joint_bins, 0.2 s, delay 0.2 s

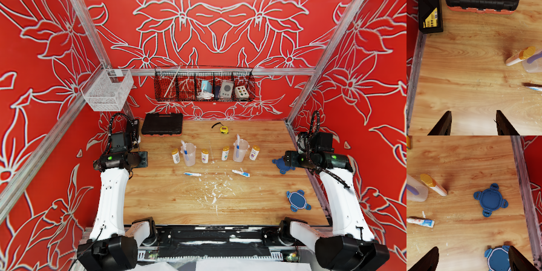R joints -11 63 67 -60 -3 -5, 272 -350 231, 56 -5 -83, -10 -100 0, 79. L joints 11 63 66 -60 3 6, 273 350 229, 55 6 -83, 9 -100 -1, 49. Camera -128 62 873, 65 0 -76, 0 -100 0

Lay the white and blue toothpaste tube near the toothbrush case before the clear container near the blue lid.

done
